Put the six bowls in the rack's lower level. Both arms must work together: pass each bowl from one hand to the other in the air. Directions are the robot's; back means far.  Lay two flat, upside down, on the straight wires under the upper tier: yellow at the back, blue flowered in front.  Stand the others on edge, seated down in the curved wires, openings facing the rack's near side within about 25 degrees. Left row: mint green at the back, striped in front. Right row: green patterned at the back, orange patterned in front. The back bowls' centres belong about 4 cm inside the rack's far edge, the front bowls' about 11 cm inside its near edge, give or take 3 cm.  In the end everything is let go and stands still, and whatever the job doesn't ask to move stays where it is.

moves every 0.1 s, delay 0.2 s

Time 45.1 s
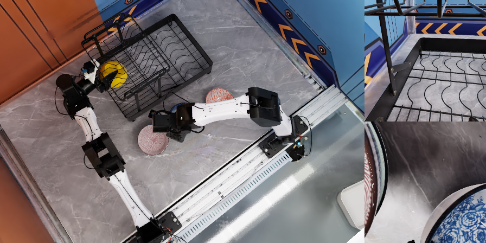C574 R491834345487598515542492590006 L427821403570507571571501429067

R487440504493510521495 L468498467498495499500
R489442503492510522495 L476495466497494497500
R489440502490511523495 L482493465495492495500
R490438502488512525495 L496492463494491492507
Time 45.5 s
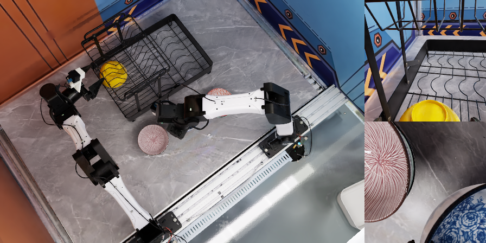C574 R490823342476597501550511586006 L415815393566506574574504433068

R491439502486513526495 L505488463494490489507
R492451505491510521495 L505495476496491491500
R492455505492510520495 L509498479496491491505
R491455505492510520495 L512503477496490489505
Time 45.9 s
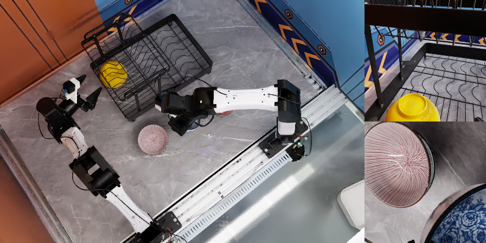C574 R490814340464592489556531577006 L416808381562505579579496438075

R492456505493509520495 L514507475494490487500
R492450506492509522495 L515502474495490487505
R491447506491510523495 L516498473496489486505
R491450506491509522495 L515501474496489487500
